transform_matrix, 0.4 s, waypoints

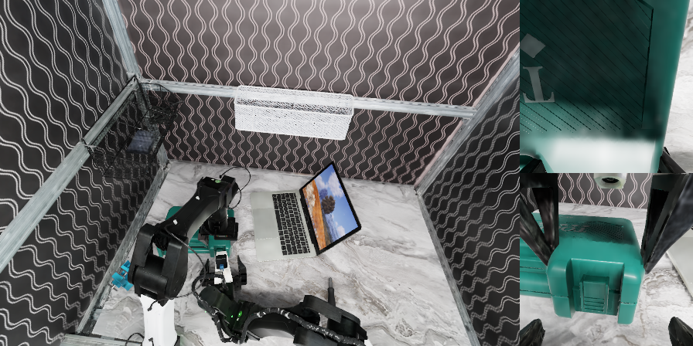R 283 203 61, 95 24 -23, 24 -97 -1, 93. L 333 222 94, -11 0 -99, 11 -99 -1, 74. Camera -60 76 876, 67 5 -74, 11 -99 3
right matrix: 0.223 0.239 0.945 0.283 0.042 -0.971 0.236 0.203 0.974 -0.013 -0.226 0.061; gripper: 0.093
left matrix: 0.987 0.115 -0.113 0.333 0.115 -0.993 -0.001 0.222 -0.112 -0.012 -0.994 0.094; gripper: 0.074

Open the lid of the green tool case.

right matrix: 0.136 0.261 0.956 0.313 0.024 -0.965 0.260 0.219 0.990 -0.013 -0.138 0.047
left matrix: 0.988 0.113 -0.102 0.336 0.113 -0.994 -0.003 0.221 -0.102 -0.009 -0.995 0.093; gripper: 0.033
